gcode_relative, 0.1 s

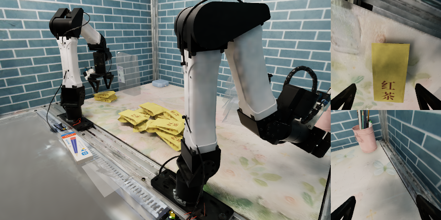R 347 -468 96, 89 -26 -37, -31 -95 -10, 92. L 233 466 69, -3 -1 -100, 94 33 -3, 92. Camera -292 -502 377, 67 63 -39, 68 -73 0

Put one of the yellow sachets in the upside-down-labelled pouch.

T2 G91 G1 X0.1 Y0.0 Z-3.6 A0.2 B0.1 C-0.3 S92.0
